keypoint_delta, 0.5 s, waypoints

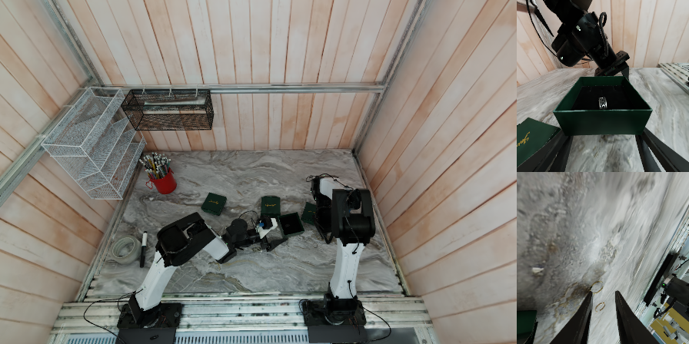R 258 889 373, 14 86 -49, 25 -51 -82, 31. L 77 847 391, 96 11 27, 26 9 -96, 79. Camera 913, -1 78 63, 100 1 0

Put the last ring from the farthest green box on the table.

R499493502499502507501499499 L500500500499500505501500496
